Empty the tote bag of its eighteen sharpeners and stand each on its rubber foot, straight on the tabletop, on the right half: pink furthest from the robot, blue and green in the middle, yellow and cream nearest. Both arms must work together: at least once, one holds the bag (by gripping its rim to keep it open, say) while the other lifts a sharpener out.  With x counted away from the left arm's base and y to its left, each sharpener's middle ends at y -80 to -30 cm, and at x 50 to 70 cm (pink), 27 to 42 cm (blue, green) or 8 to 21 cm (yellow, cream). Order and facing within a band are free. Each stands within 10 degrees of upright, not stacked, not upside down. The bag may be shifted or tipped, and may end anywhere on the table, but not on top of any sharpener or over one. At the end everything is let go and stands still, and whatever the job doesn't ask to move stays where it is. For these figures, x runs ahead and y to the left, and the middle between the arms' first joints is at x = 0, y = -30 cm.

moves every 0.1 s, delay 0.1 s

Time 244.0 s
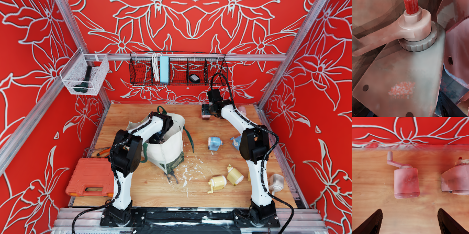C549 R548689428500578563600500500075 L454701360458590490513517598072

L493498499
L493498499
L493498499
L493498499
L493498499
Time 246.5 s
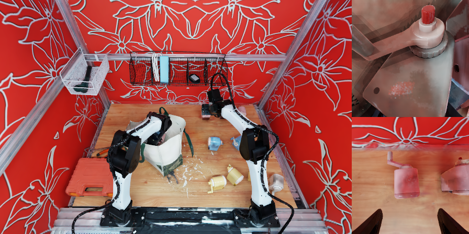C549 R548689428500578563600500500075 L452700359456589490513518598063

L502501502
L502501502
L502501502
L502501502
L502501502
L502501502
L502501502
L502501502
L502501502
L501501501
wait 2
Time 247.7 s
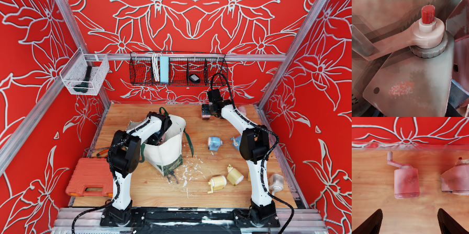C549 R548689428500578563600500500075 L452700359457590490512517598063

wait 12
L504498501
L507494501
L512489501
L514486500
L513486497
L510488494498500504490
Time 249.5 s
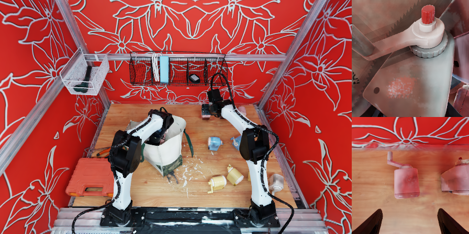C549 R548689428500578563600500500075 L457697361460591492513514598063

L502493491497499504490
L497496490496499505490
L494498490495499505490
L494498491496499505490
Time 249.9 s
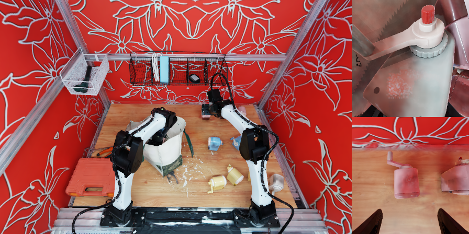C549 R548689428500578563600500500075 L460695362460592494513512598063

L494499492496499504490
L494498492496499504490
L494499493497499504490
L495499494497500503490
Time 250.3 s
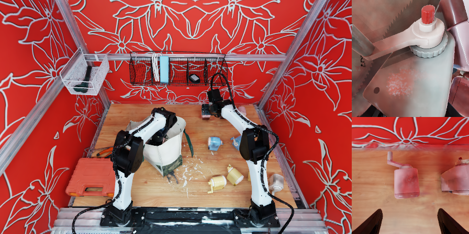C549 R548689428500578563600500500075 L459695361459591491512515598063

L496499497
L497499498
hold
hold
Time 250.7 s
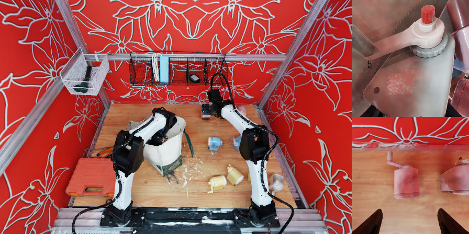C549 R548689428500578563600500500075 L458694359458590489511517598063

hold
hold
hold
R497497496500500502513 L505493504503501497490
